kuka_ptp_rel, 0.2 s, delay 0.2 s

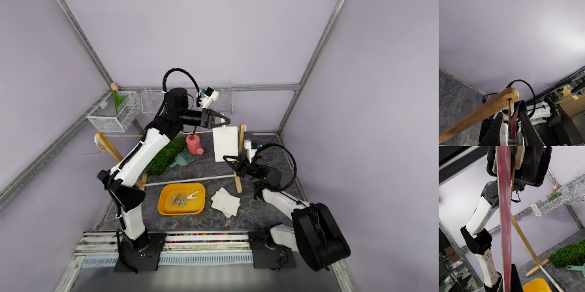R joints 15 76 29 86 -55 67, 255 -92 344, 23 91 35, 85 -1 -52, 2. L joints -34 113 128 -21 62 -40, 340 -93 465, -11 -99 -5, -70 4 72, 18. Camera -49 -63 792, 64 0 -77, -1 -100 0

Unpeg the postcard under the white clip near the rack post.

R: PTP_REL {A1 0.27, A2 -1.10, A3 -1.46, A4 -1.02, A5 0.19, A6 -1.02}
R: GRIP(0.0)
L: PTP_REL {A1 -0.57, A2 -0.64, A3 1.19, A4 -2.88, A5 -1.90, A6 11.94}
L: GRIP(4.2)
